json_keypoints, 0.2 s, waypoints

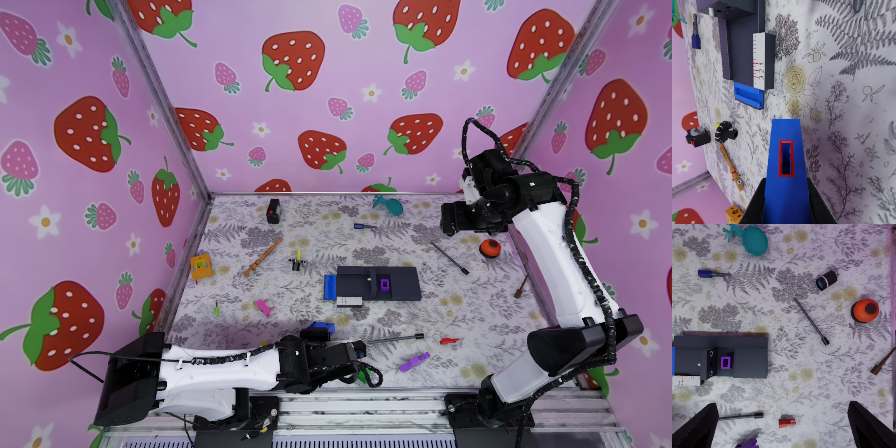R 349 -245 308, 45 1 -89, 0 -100 -1, 92. L 154 103 103, 68 -11 -72, -73 -4 -68, 24. Camera -123 66 883, 64 0 -77, -1 -100 0
{"right": {"points": [295.4, -245.3, 415.1, 348.9, -188.4, 308.1, 349.1, -300.6, 307.4]}, "left": {"points": [72.3, 116.4, 189.7, 138.1, 101.9, 88.0, 170.2, 103.9, 118.0]}}

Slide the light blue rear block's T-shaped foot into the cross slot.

{"right": {"points": [295.5, -245.3, 415.1, 348.8, -188.5, 307.9, 349.0, -300.7, 307.3]}, "left": {"points": [72.9, 107.5, 189.2, 159.5, 86.8, 108.1, 172.0, 93.4, 122.3]}}
